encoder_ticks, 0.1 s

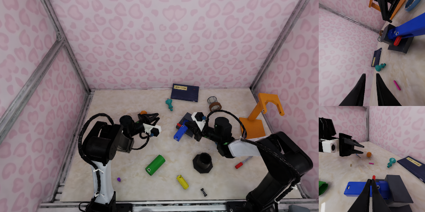R joints 22 99 35 49 -30 -11, 370 -62 132, 58 78 -23, 81 -58 4, 5. L joints -12 117 41 72 43 71, 422 95 128, 57 -82 -5, -33 -18 -93, 24. Camera -108 85 871, 63 -1 -78, -1 -100 0
2299,3176,2444,2606,1702,1925,5,1908,3375,2517,2869,2542,2851,24

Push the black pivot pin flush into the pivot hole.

2304,3215,2465,2633,1723,1928,0,1908,3375,2517,2869,2542,2851,24
